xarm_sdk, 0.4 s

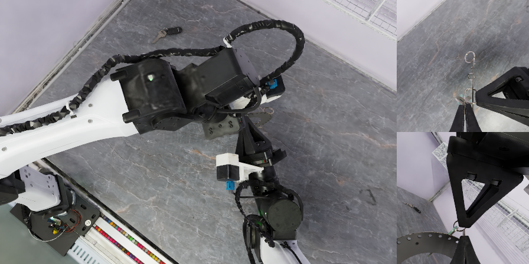R 369 36 206, 56 78 27, 42 -55 72, 2. L 372 66 231, 49 -25 -83, -63 -77 -14, 1. Camera 169 7 769, 22 16 -96, 58 -81 0
right.set_servo_cartesian([368.6, 36.1, 205.7, 69.6, -39.6, 157.8])
right.set_gripper_position(15)
left.set_servo_cartesian([371.5, 65.8, 230.8, -170.5, -32.3, -44.4])
left.set_gripper_position(14)

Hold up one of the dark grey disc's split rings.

right.set_servo_cartesian([355.7, 50.8, 182.8, 74.7, -40.8, 159.1])
right.set_gripper_position(0)
left.set_servo_cartesian([375.3, 61.1, 238.3, -170.4, -34.5, -44.7])
left.set_gripper_position(0)
